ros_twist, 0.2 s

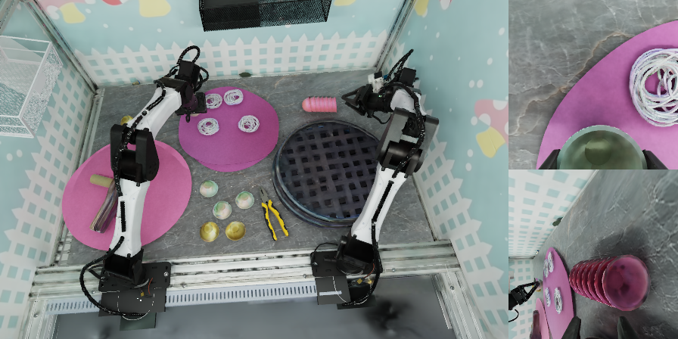R 530 -397 88, 57 65 -51, -15 -53 -84, 29. L 565 148 49, 45 3 -89, 5 -100 -1, 59. Camera -139 -50 899, 46 -1 -89, -6 -100 -2

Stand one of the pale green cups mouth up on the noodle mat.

right_twist: {linear: {x: 0.124, y: 0.008, z: -0.028}, angular: {x: -0.03, y: 0.19, z: -0.03}}
right_gripper: {position: 0.029}
left_twist: {linear: {x: -0.004, y: 0.001, z: -0.038}, angular: {x: -0.01, y: 0.02, z: -0.01}}
left_gripper: {position: 0.048}
